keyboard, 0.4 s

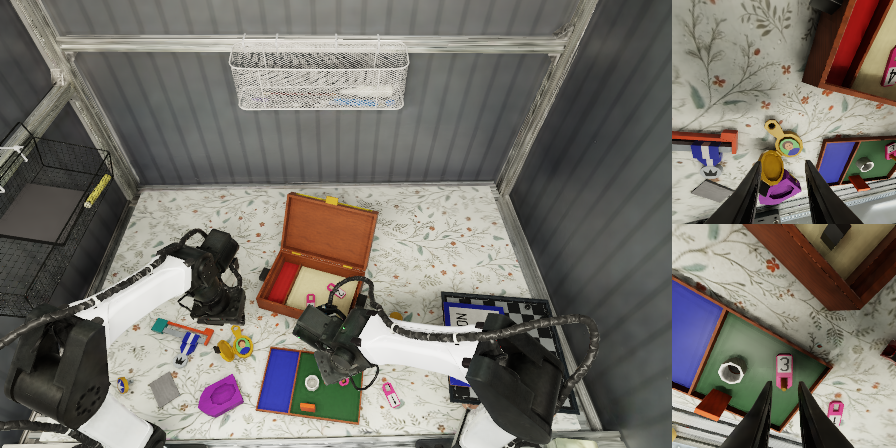R 6 832 294, -8 98 19, 92 0 39, 29. L -236 806 384, 13 99 1, 99 -13 -6, 47. Camera 882, 0 77 63, 100 0 0

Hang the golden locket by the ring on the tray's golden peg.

R> x2 L> a2 f11 w8 k6 q14 j1 x1
